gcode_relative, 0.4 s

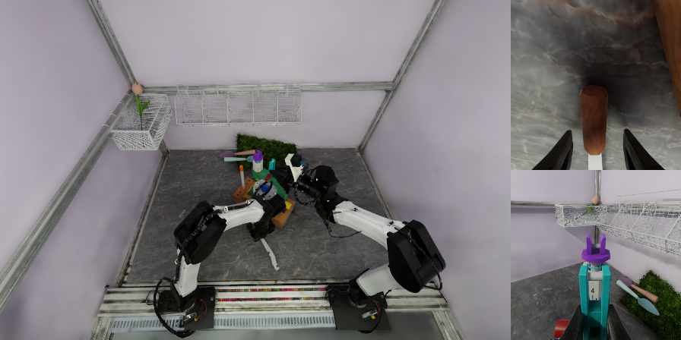R 367 -18 293, 55 84 1, 84 -55 0, 21. L 233 33 23, 4 1 -100, 48 -88 1, 45. Camera -113 59 888, 63 -1 -78, -2 -100 0

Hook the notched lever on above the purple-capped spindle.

T1 G91 G1 X0.0 Y0.0 Z0.0 A0.0 B0.0 C0.0 S14.0
T2 G91 G1 X-0.4 Y0.1 Z-0.1 A0.0 B0.0 C0.0 S46.1
